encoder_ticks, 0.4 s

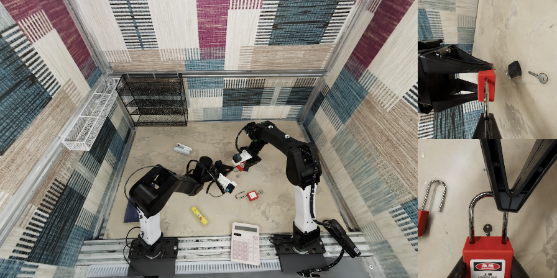R joints 19 124 102 -76 -27 -105, 343 -108 92, -27 40 -88, 85 53 -2, 38. L joints -39 107 42 44 23 95, 323 -45 107, 42 -85 -33, -20 26 -94, 3. Camera -118 64 884, 63 0 -77, -3 -100 -2
2263,3454,3214,1182,1736,854,38,1604,3264,2531,2548,2309,3129,3

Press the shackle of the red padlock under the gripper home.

2268,3451,3210,1188,1725,853,25,1595,3254,2532,2531,2335,3135,16
